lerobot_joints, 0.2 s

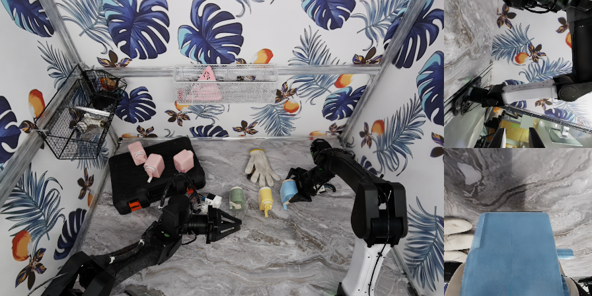R joints 0 115 89 -60 -33 87, 392 -216 86, 5 55 -83, -100 -3 -8, 80. L joints -33 77 29 36 56 -93, 208 7 199, 2 -99 -12, 23 -12 97, 21. Camera -96 56 872, 67 -1 -74, -2 -100 0
{"right_j1.pos": 0.0, "right_j2.pos": 114.8, "right_j3.pos": 88.7, "right_j4.pos": -59.9, "right_j5.pos": -33.4, "right_j6.pos": 87.1, "right_grip.pos": 86, "left_j1.pos": -33.4, "left_j2.pos": 77.1, "left_j3.pos": 29.0, "left_j4.pos": 36.5, "left_j5.pos": 55.8, "left_j6.pos": -93.3, "left_grip.pos": 22}

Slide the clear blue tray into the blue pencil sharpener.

{"right_j1.pos": -0.7, "right_j2.pos": 116.5, "right_j3.pos": 86.4, "right_j4.pos": -61.0, "right_j5.pos": -34.7, "right_j6.pos": 88.2, "right_grip.pos": 42, "left_j1.pos": -33.4, "left_j2.pos": 77.1, "left_j3.pos": 29.0, "left_j4.pos": 36.5, "left_j5.pos": 55.8, "left_j6.pos": -93.3, "left_grip.pos": 21}
